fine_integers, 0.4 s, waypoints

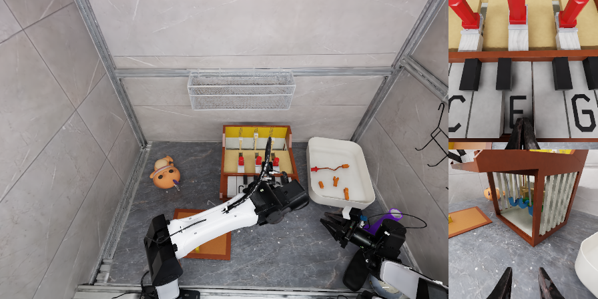R 268 -225 133, 60 78 -15, 79 -61 -2, 29. L 283 13 243, 69 4 -72, 3 -100 -2, 3. Camera -102 92 877, 67 7 -73, 8 -100 -2
26823,-22451,13258,-18195,-8737,-15526,2934,28283,1288,24294,-28884,-307,-11557,288

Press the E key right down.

26823,-22451,13258,-18195,-8737,-15526,2980,28292,1152,26551,-28821,-376,-11437,356
